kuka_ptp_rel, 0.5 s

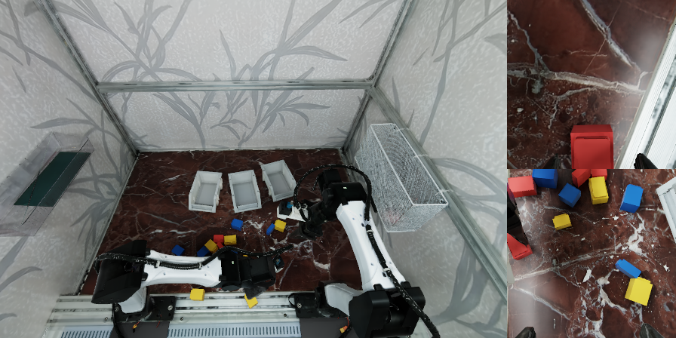R joints 3 70 70 -83 -36 -81, 193 -194 221, 5 58 -81, 100 -7 1, 64. L joints -81 102 65 -30 -5 -13, 72 -86 56, 14 -35 -93, -92 -39 1, 46. Camera -109 -68 886, 63 0 -78, -2 -100 -1

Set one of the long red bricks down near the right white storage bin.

R: GRIP(63.6)
L: PTP_REL {A1 -0.01, A2 -0.08, A3 -0.04, A4 0.11, A5 -0.06, A6 -0.05}
L: GRIP(45.2)
